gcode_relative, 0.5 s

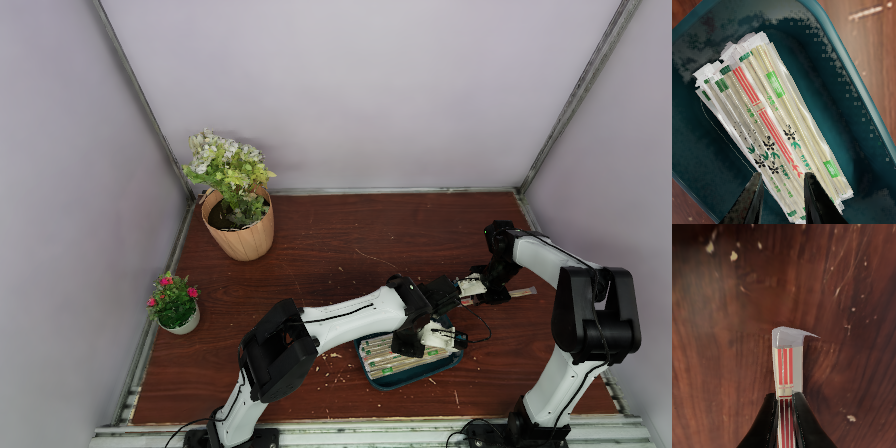R 324 -295 33, -4 12 -99, 99 15 -3, 9. L 193 -93 88, 6 -18 -98, -96 25 -10, 28. Camera -102 75 896, 62 0 -78, -2 -100 -1

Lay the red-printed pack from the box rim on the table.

T1 G91 G1 X-0.5 Y0.0 Z-8.0 A0.1 B0.3 C0.0 S0.0
T2 G91 G1 X3.1 Y-21.0 Z-3.9 A0.3 B2.0 C9.0 S27.6
